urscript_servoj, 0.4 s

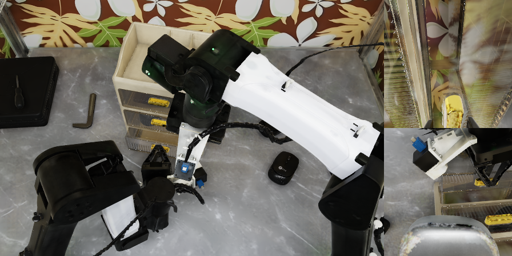R joints 54 110 120 -88 10 -114, 246 -2 234, 24 7 -97, 22 97 13, 55. L joints -59 118 24 81 -59 79, 301 86 64, 99 2 -13, -13 1 -99, 26. Camera -125 4 779, 57 0 -82, 0 -100 0
servoj([0.9485, 1.9146, 2.1024, -1.5431, 0.1672, -1.9832]) # right
rq_move(108) # right
servoj([-1.0280, 2.0648, 0.4173, 1.4203, -1.0325, 1.3820]) # left
rq_move(187) # left

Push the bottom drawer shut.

servoj([0.9482, 1.9146, 2.1024, -1.5389, 0.1673, -1.9832]) # right
rq_move(122) # right
servoj([-0.9787, 2.0984, 0.4727, 1.4225, -0.9465, 1.4202]) # left
rq_move(185) # left
